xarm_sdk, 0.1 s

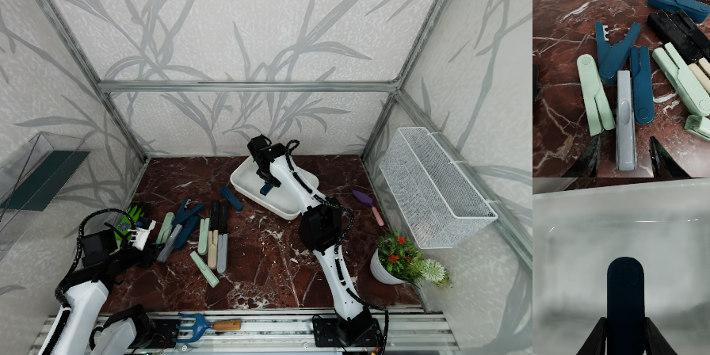R 496 -95 132, 42 -14 -90, -56 -82 -14, 30. L 241 313 94, 66 -23 -71, -31 -95 1, 44. Camera -47 -60 795, 64 0 -77, -1 -100 0
right.set_servo_cartesian([495.7, -95.4, 132.4, -171.4, -25.1, -38.2])
right.set_gripper_position(271)
left.set_servo_cartesian([240.9, 312.9, 93.9, 178.8, -44.4, -17.5])
left.set_gripper_position(394)

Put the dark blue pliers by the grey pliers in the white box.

right.set_servo_cartesian([510.9, -101.1, 136.4, -170.1, -28.9, -40.4])
right.set_gripper_position(211)
left.set_servo_cartesian([240.7, 312.1, 93.6, 178.7, -44.2, -17.4])
left.set_gripper_position(384)
